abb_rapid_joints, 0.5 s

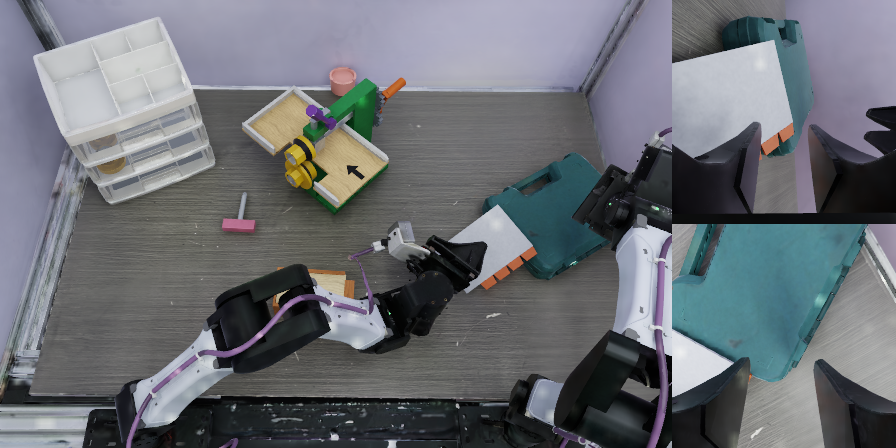R joints -26 74 59 -34 -1 10, 305 -442 171, 60 -27 -75, -54 -83 -13, 47. L joints -70 136 79 48 -41 -76, 290 -245 96, 87 -48 -12, -6 -35 94, 35. Camera -153 4 980, 49 -1 -87, -1 -100 0
T_ROB_R: MoveAbsJ [-26.2,73.7,59.1,-34.1,-0.8,10.1], vmax, fine, tool0;
T_ROB_R: g_MoveTo 47.4;
T_ROB_L: MoveAbsJ [-70.0,136.3,78.9,48.3,-40.9,-75.9], vmax, fine, tool0;
T_ROB_L: g_MoveTo 35.1;

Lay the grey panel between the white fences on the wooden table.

T_ROB_R: MoveAbsJ [-33.2,83.4,66.2,-38.5,-30.5,-10.5], vmax, fine, tool0;
T_ROB_R: g_MoveTo 47.6;
T_ROB_L: MoveAbsJ [-67.5,132.4,76.1,41.3,-28.9,-52.4], vmax, fine, tool0;
T_ROB_L: g_MoveTo 37.5;
